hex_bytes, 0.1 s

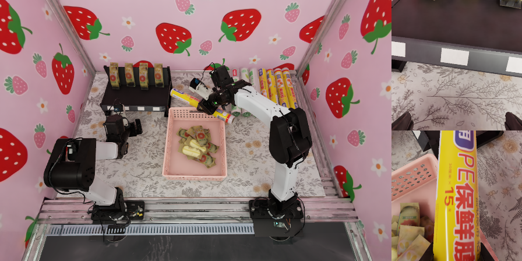R 18 744 571, -52 79 32, 53 1 85, 39. L -324 828 543, -10 52 85, 99 -1 12, 94. Camera 889, -1 86 51, 100 1 0

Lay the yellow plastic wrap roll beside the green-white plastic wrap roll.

83689F8137917FE88BA44800800800800800800000
